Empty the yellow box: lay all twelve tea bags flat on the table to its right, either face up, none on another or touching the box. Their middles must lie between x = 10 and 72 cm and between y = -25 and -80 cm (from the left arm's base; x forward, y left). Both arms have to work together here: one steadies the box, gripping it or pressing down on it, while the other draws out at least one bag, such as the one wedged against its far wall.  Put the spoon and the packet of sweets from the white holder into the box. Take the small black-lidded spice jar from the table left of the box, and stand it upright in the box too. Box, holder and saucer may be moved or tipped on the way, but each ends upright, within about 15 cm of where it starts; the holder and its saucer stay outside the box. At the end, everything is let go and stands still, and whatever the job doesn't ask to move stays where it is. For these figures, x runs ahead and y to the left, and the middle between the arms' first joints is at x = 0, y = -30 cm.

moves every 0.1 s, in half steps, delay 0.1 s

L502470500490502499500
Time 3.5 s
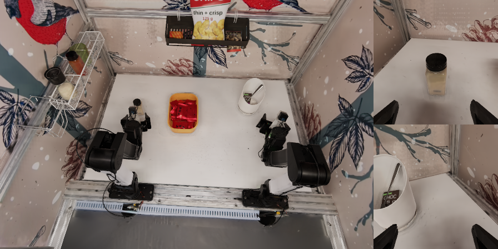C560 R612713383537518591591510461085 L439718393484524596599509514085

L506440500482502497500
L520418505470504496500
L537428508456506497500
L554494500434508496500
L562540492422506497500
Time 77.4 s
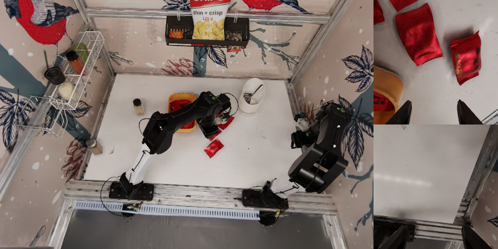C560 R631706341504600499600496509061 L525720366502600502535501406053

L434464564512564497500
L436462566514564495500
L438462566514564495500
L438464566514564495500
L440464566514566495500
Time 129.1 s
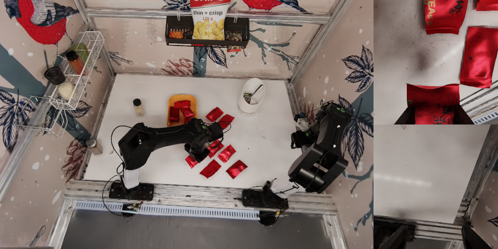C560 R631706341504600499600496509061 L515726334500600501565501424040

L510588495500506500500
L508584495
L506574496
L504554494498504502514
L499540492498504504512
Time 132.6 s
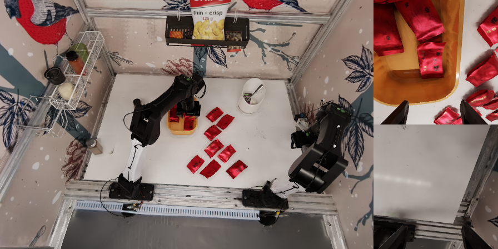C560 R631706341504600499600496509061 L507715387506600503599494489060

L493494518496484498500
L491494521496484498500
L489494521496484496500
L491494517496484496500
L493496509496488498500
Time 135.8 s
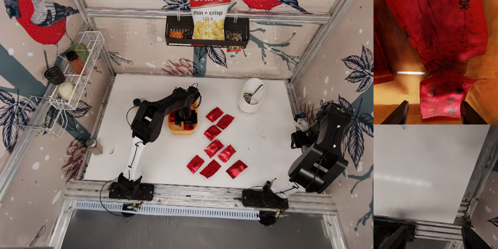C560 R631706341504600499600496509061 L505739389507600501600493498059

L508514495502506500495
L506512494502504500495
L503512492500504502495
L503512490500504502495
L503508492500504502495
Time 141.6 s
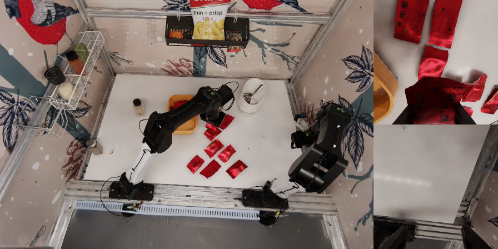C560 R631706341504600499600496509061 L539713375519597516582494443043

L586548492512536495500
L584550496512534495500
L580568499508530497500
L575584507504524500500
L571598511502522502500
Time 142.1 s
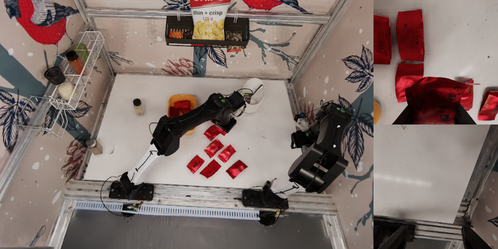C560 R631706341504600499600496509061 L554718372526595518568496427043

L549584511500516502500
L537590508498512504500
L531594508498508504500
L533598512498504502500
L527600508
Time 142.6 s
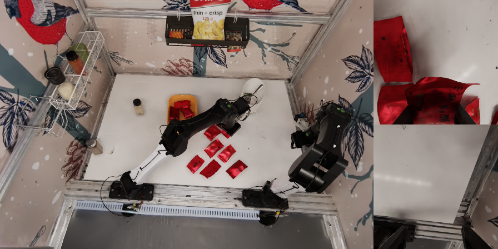C560 R631706341504600499600496509061 L559729374524595517564497423043

L518594505
L516568503498504500514
L512554501498504500512
L512546499498504500506
L510544497
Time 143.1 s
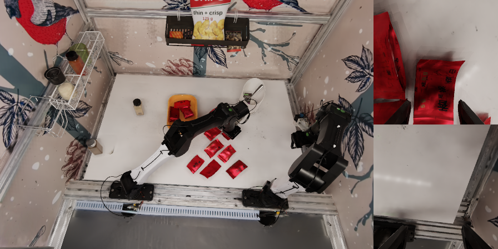C560 R631706341504600499600496509061 L561737374524596517564497423055

L508546497
L506546496
L497512490498502502500
L489466487500502500500
L473408486504498496500
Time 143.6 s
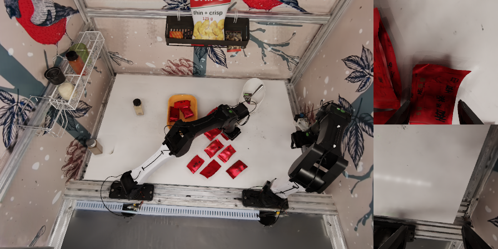C560 R631706341504600499600496509061 L561741374523596516563498423054

L463350490507496489500
L472356496507496487500
L461372511507488489500
L439412518502480498500
L415438522497472508500
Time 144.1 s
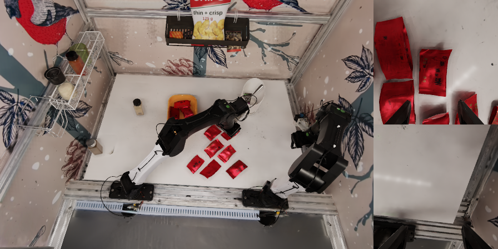C560 R631706341504600499600496509061 L557725372527595518563497423054

L421448525496472506500
L418448533498468506500
L412452534500466506500
L404454536501462508500
L424456529500470506500
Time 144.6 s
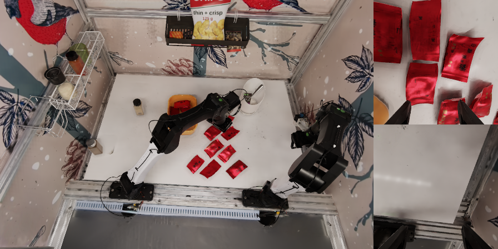C560 R631706341504600499600496509061 L544722377518597518574499433054

L424456531500468506500
L418460531501466508500
L404458534501462510500
L392456539501458510500
L390456541501456510500
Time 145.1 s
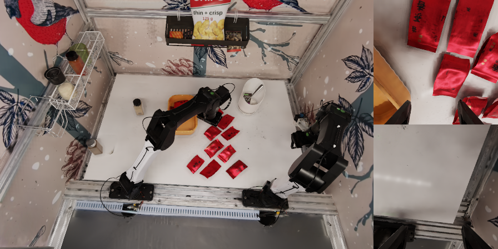C560 R631706341504600499600496509061 L529721384507598518586503449054

L392458537501458512500
L394460535499458512500
L394462531499458512500
L394458533499458512500
L398456535501460512500
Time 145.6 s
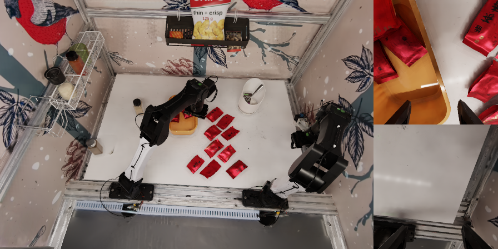C560 R631706341504600499600496509061 L513721392496599516594509467054

L408458532503464512500
L419468523501468512500
L429478515499472512500
L443482510497476510500
L449488509497480510500
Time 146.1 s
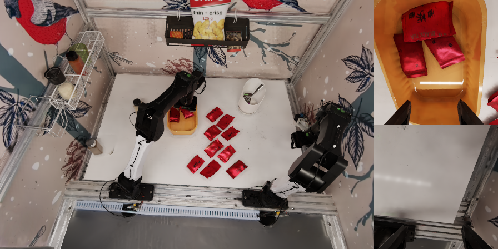C560 R631706341504600499600496509061 L500716399490598516598513485054

L454492507497482510500
L456494505497482510500
L460494505497484508500
L460492505497484508500
L460492505497484508500
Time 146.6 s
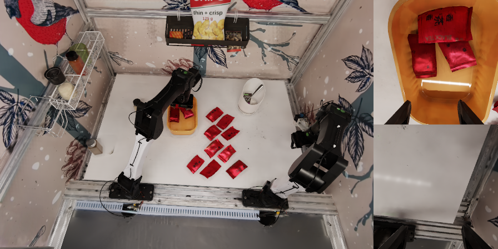C560 R631706341504600499600496509061 L496715401486598514598515491054

L460492505499484508500
L466494502499488508500
L472494498499490508500
L476494498498492506500
L478494497498492506500
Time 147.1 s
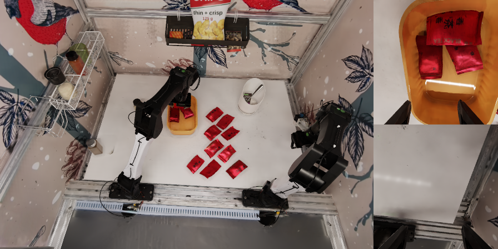C560 R631706341504600499600496509061 L493715402485598513599516494054

L480494497498492506500
L480494497498492506500
L482496497498492504500
L486496499498494504500
L492498499
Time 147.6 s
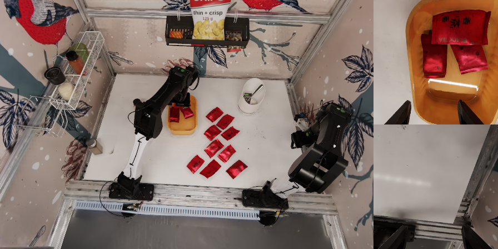C560 R631706341504600499600496509061 L491715402482598512598518497054

hold
hold
hold
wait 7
L502532500
L502562502500502498500
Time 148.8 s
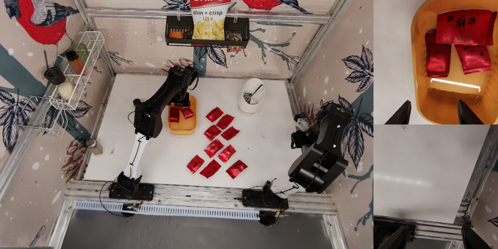C560 R631706341504600499600496509061 L490715402481598511598520498054

L502558500
L505550512508504495500
L508544524513504491500
L505530518511504491500
L501520518511502491500
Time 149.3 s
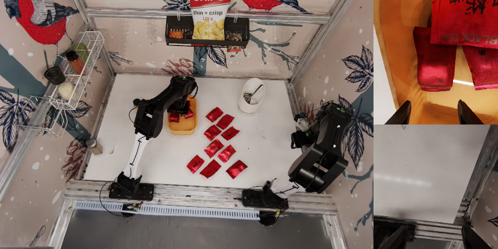C560 R631706341504600499600496509061 L489733400478597506597523497054

L498512524513502491500
L493518520512502493500
L489520519510502493500
L495518518510502493500
L497518518510504493500
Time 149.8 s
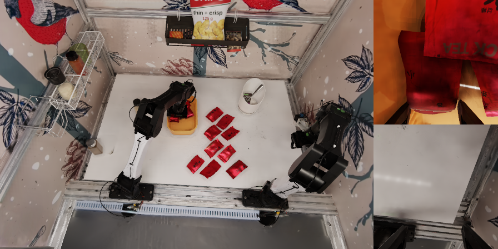C560 R631706341504600499600496509061 L488741401479597508598521498054

L499508514508504495495
L499506512506502496495
L497506510504502498495
L495504508504502498495
L494504506504502498495
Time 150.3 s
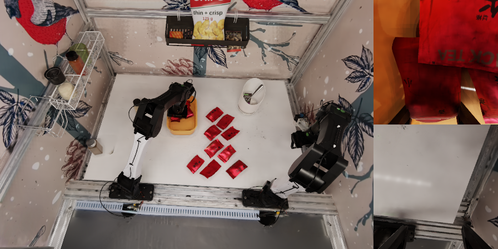C560 R631706341504600499600496509061 L488741402481598510598520497048

L492504505502502498495
L492504503502500500495
L490504503500500500495
L490502503500500502495
L492502501500498502495
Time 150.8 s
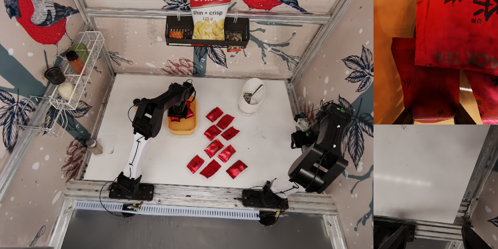C560 R631706341504600499600496509061 L489741403482598512598518496042

L492496501500498502508
L492490501
L492484499
L492478501
L495474484
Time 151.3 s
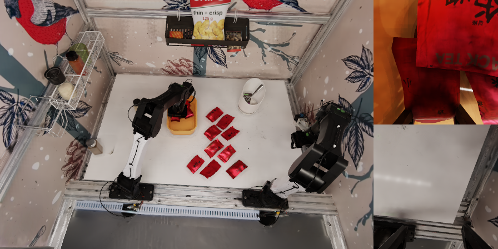C560 R631706341504600499600496509061 L488741403482598512598518497042

L498470468
L506440464498500498500
L514410463495500492500
L520376477491500481500
L523348484488500469500
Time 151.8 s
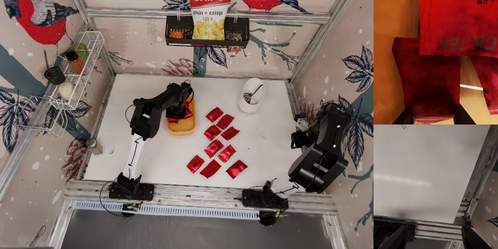C560 R631706341504600499600496509061 L486738399481598508598519496042

L523352486490500465500
L511374479486500469500
L508416467487502479500
L516446467489504487500
L518466469491506491500
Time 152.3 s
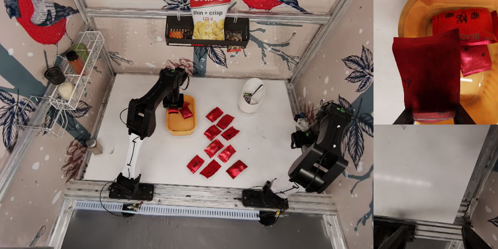C560 R631706341504600499600496509061 L487720401495600504600505499042

L519466477495504492500
L519466483499504492500
L519466487501504492500
L517468491501504492500
L512470495504502494500
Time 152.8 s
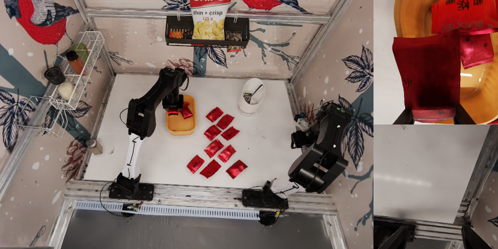C560 R631706341504600499600496509061 L487719399497600500600503498042

L510476497504502496500
L506488498
L504498500
L502506500
L500506502
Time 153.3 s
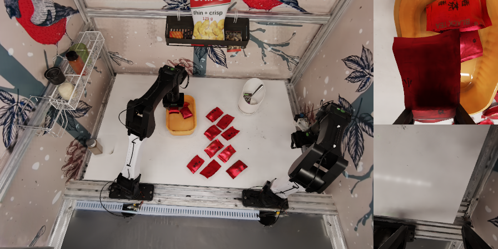C560 R631706341504600499600496509061 L488715398499600502600501497042

L500506502
L500506502
L500506502
L500506502
L500506502
L500506502
L500506502
L513506477500514500500
L525506452500526500500
L537506425498540500500
L543492421504546498500
L531484450506534496500
L529486454508534495500
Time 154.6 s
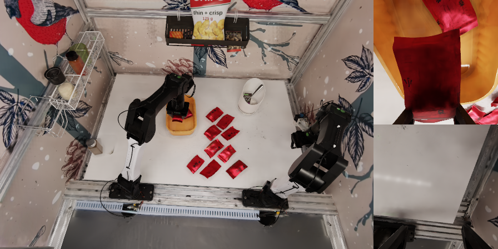C560 R631706341504600499600496509061 L495717384498600499597502475042

L531494448506536496500
L519498453502530498500
L526496446502534498500
L532494442504538498500
L521496451502530498500
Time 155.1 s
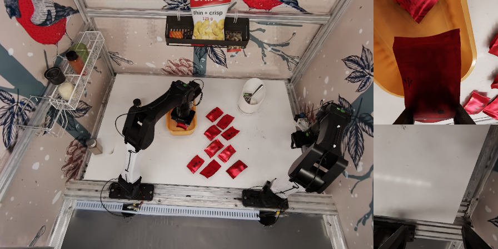C560 R631706341504600499600496509061 L500717375499600500590501457042

L526496444502534498500
L526498440502536498500
L517500451502528500500
L523508446502532500500
L528514442504534498500
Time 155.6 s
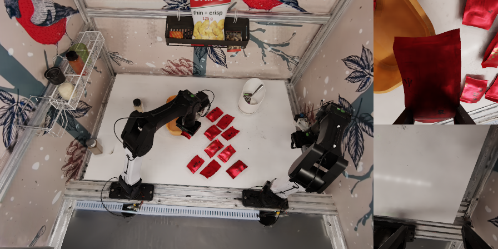C560 R631706341504600499600496509061 L507717362500600500577500436042

L521516451502528498500
L517534461502524498500
L515552477504518496500
L511566479504516496500
L507574489504510496500
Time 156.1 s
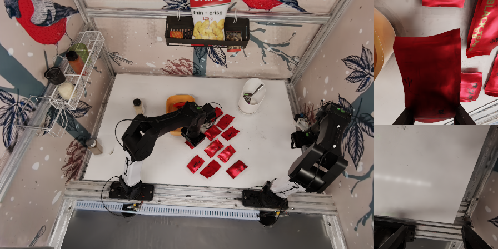C560 R631706341504600499600496509061 L510725353499600499566500425042

L512578499506506496500
L511570507506502494500
L507566510
L504564506
L502548504500500500514
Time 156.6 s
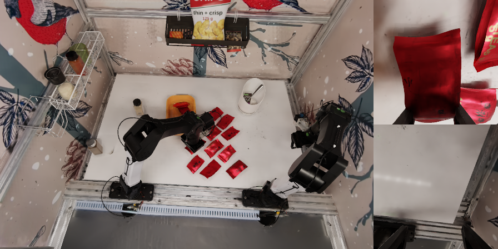C560 R631706341504600499600496509061 L511736352501600501563500423042

L498534502500500502512
L496522500498500502507
L494520498
L490520497
L490520497
